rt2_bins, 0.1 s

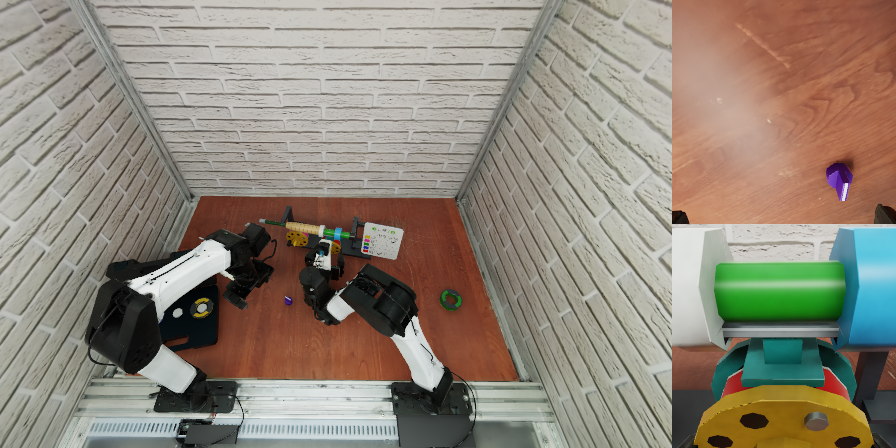R 402 -32 107, 98 -20 -9, -20 -98 0, 76. L 252 181 110, 0 -1 -100, 86 -50 1, 90. Camera -112 -58 881, 63 0 -78, 1 -100 0

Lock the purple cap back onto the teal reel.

0 128 128 129 128 128 128 0 128 128 128 128 128 128 28
